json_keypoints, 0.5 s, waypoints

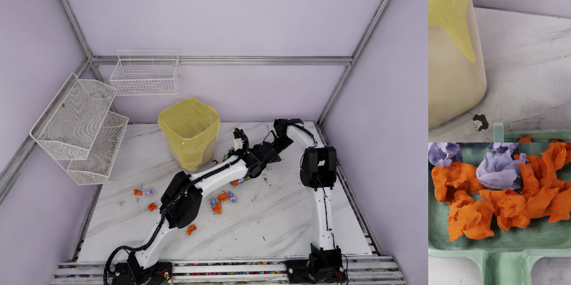R 446 -166 46, -16 59 -79, 95 31 4, 24. L 415 -27 170, 81 30 -51, 30 -95 -9, 8. Camera -128 71 893, 63 -2 -77, -2 -100 1
{"right": {"points": [464.9, -236.6, 141.3, 425.1, -172.4, 45.4, 467.1, -158.9, 47.2]}, "left": {"points": [318.2, -62.6, 231.2, 419.1, -39.9, 168.8, 410.9, -13.6, 171.3]}}

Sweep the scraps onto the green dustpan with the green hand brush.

{"right": {"points": [465.0, -235.4, 141.2, 436.2, -167.4, 46.1, 455.3, -161.3, 46.8]}, "left": {"points": [309.6, -73.6, 240.6, 411.1, -50.9, 179.8, 405.0, -31.9, 180.0]}}
